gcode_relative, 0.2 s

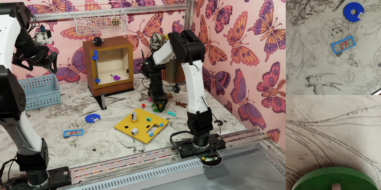R 321 -246 15, -1 -9 -100, -100 1 1, 72. L 212 238 335, 37 -24 -89, -54 -84 0, 93. Camera -685 148 715, 82 -26 -51, -30 -95 0

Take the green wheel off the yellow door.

T1 G91 G1 X1.0 Y-1.1 Z0.4 A-0.2 B-0.3 C-0.2 S36.7
T2 G91 G1 X0.0 Y0.0 Z0.0 A0.0 B0.0 C0.0 S89.8
